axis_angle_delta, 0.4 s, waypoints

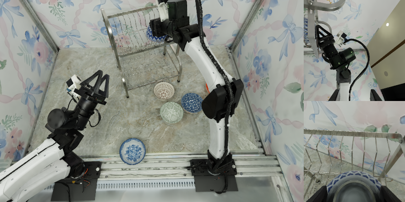R 564 -65 339, 83 37 -42, 41 -91 1, 69. L 251 137 369, 78 -48 40, -27 32 91, 37. Camera -105 -19 836, 48 -2 -88, -2 -100 1

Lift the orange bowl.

right position: -1.4 -0.6 3.0; rotation: 0.34 -0.94 -0.02 3.7; gripper: 6.8
left position: 0.0 0.0 0.0; gripper: 3.8
